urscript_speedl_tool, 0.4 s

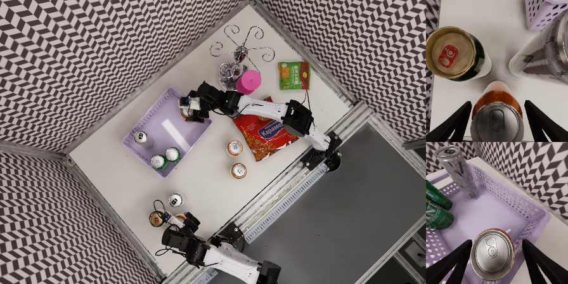R -107 1275 316, -78 62 -6, -7 0 100, 80. L -138 1290 -154, -34 89 32, 68 0 73, 84. Camera 1382, 0 99 14, 100 0 0

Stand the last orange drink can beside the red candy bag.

speedl(in_tool([-0.001, 0.001, 0.000, 0.00, 0.00, 0.00]), a=5) # right
rq_move(29) # right
speedl(in_tool([-0.002, 0.000, 0.000, 0.00, -0.01, 0.00]), a=5) # left
rq_move(16) # left
